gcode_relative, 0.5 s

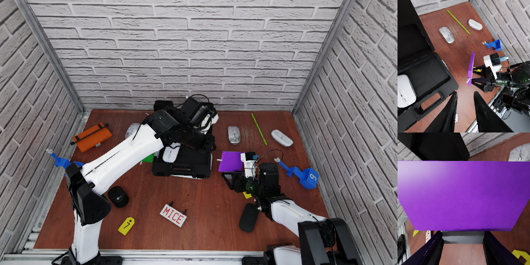R 307 -177 100, 64 62 -45, 35 -76 -55, 60. L 329 -88 259, 29 -52 -80, -58 -76 28, 32. Camera -119 -43 881, 63 -1 -77, 0 -100 2

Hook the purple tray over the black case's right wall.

T1 G91 G1 X5.8 Y12.9 Z2.6 A-0.7 B-4.1 C4.7 S49.0
T2 G91 G1 X0.0 Y0.0 Z0.0 A0.0 B0.0 C0.0 S31.2
